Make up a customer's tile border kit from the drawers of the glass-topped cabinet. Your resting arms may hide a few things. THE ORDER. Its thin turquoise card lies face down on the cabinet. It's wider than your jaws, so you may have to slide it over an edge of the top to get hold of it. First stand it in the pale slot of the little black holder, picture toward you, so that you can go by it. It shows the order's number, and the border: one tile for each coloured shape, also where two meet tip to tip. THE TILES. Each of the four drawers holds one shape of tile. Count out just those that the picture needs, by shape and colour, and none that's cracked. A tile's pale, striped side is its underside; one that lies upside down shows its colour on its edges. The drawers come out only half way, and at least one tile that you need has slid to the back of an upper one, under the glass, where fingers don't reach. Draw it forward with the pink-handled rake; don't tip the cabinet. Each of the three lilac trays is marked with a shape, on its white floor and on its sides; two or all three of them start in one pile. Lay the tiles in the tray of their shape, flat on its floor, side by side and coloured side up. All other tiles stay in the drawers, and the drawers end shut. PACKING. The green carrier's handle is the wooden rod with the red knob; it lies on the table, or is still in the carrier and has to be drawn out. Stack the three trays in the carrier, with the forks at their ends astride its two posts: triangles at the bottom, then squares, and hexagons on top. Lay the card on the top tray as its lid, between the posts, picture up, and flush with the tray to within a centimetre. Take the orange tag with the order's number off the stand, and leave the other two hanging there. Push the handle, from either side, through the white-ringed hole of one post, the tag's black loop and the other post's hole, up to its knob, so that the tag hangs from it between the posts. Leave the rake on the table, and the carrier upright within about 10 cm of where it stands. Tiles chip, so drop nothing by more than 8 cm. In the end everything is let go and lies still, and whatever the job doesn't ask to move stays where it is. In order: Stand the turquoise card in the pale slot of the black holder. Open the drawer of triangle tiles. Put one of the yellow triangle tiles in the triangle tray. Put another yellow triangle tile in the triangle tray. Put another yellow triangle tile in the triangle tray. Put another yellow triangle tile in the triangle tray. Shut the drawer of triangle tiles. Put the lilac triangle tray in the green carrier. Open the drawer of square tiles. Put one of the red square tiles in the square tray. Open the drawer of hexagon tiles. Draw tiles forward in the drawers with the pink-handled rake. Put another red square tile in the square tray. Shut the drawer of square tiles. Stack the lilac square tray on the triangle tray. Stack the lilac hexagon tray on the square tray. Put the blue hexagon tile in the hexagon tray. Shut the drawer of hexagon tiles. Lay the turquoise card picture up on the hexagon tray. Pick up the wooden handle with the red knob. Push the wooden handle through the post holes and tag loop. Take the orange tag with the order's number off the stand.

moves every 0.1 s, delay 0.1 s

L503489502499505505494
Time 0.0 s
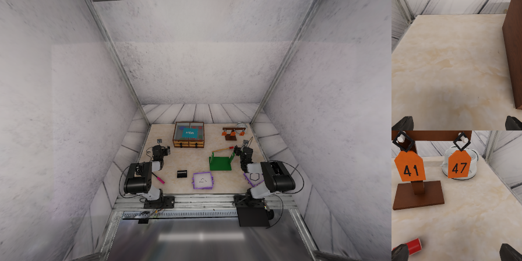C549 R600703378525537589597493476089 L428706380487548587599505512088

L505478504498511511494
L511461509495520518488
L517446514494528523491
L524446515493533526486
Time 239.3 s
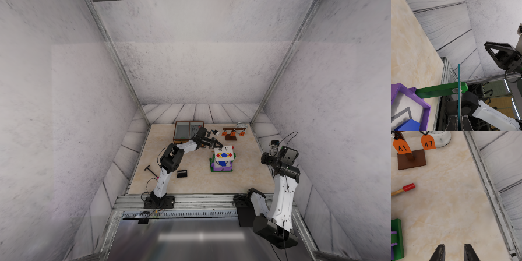C549 R614664336519571568597499475020 L552678362595511470502405470003

L500507500
L500514500
L500526500
L500534500
L500536500500501501499
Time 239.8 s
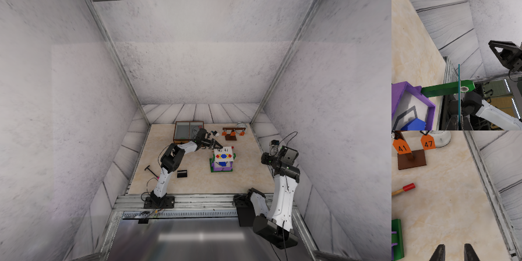C549 R614664336519571568597499475020 L551686361594512470503404471003

L501532500
L501524500
L501519500502501498499
L501512500
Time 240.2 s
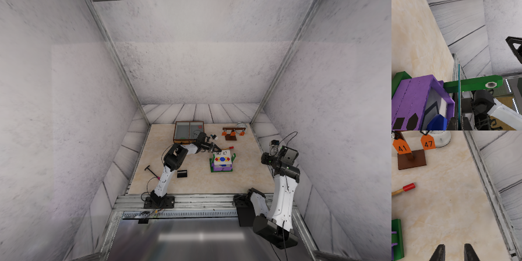C549 R614664336519571568597499475020 L551695361594513469504404471003

L501508500
L500502499
hold
hold
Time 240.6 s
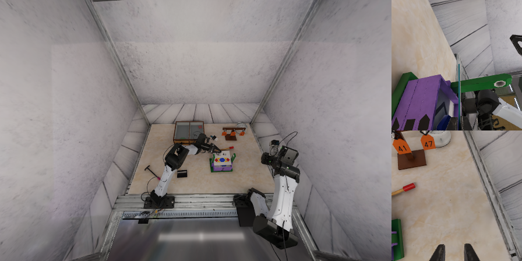C549 R614664336519571568597499475020 L552697362594512469502405470003

hold
hold
hold
L500501499499501500537
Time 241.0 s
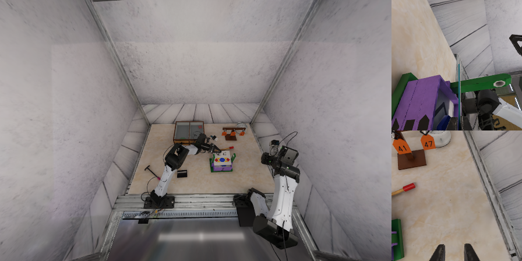C549 R614664336519571568597499475020 L552697362594512469502405469003

L500501499499501500537
L500501499499501501522
hold
hold
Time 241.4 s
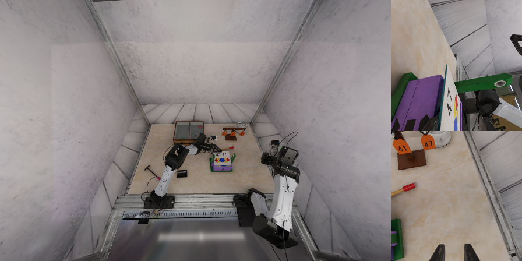C549 R614664336519571568597499475020 L552697361594512469502405470038

hold
L500503500501500502500
L499507501503500504500
L499514502504500508500
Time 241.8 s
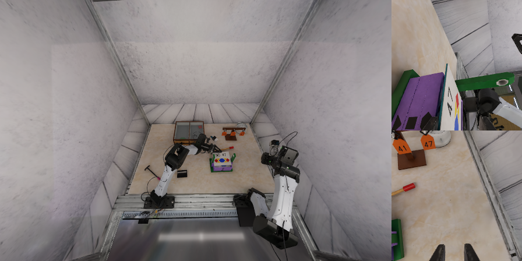C549 R614664336519571568597499475020 L551699361594514468504404471038

L498518503505500511500
L498518504505499511500
L498520503504498511500
L498517502503498508500
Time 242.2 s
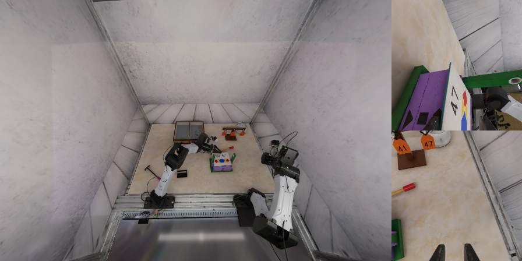C549 R614664336519571568597499475020 L551702361592522468511406467038

L499513503502498506500
L503508515502491504500
L506504527502484502500
L507502531502481501500
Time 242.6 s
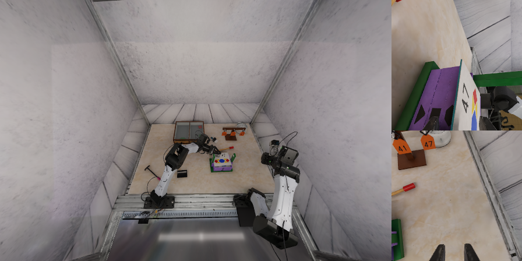C549 R614664336519571568597499475020 L551704363592526472516407467038

L506502530501481501500
L504503523500486501500
L502503516500490501500
L501490510500494501500
